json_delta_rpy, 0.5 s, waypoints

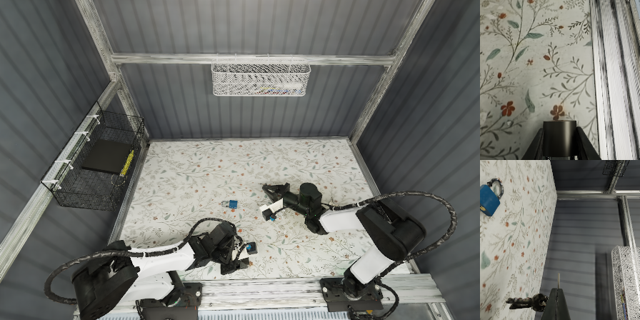R 332 -34 150, 62 76 -18, 12 13 98, 1. L 94 59 36, 0 -66 -75, -100 -4 4, 32. Camera -151 86 890, 65 -2 -76, -3 -100 1

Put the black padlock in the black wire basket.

{"right": {"position": {"x": -1.9, "y": 4.9, "z": -0.3}, "rotation": {"roll": 0.0, "pitch": 0.0, "yaw": 0.1}, "grip": 0.00}, "left": {"position": {"x": 181.9, "y": 37.7, "z": 72.2}, "rotation": {"roll": -7.8, "pitch": -1.2, "yaw": -17.3}, "grip": 0.31}}
